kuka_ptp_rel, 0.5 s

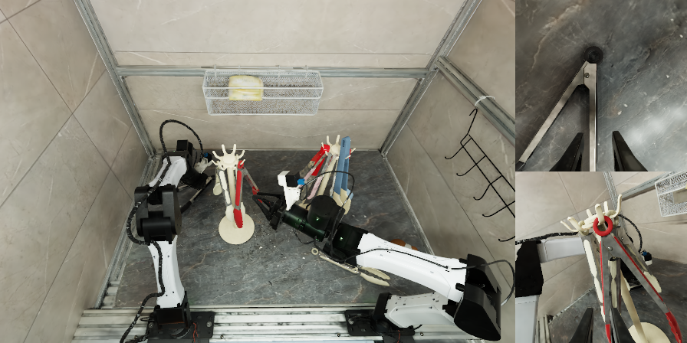R joints 56 77 55 21 -1 21, 252 68 334, 56 83 -2, 77 -53 -36, 18. L joints 3 126 104 -52 10 31, 494 303 64, 28 -16 -95, -50 -87 0, 28. Camera -115 85 886, 64 -2 -77, -1 -100 1

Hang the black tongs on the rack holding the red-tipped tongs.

R: PTP_REL {A1 -0.05, A2 -0.04, A3 -0.03, A4 0.02, A5 -0.08, A6 0.20}
R: GRIP(17.0)
L: PTP_REL {A1 0.63, A2 4.03, A3 1.18, A4 2.19, A5 1.02, A6 2.57}
L: GRIP(28.0)
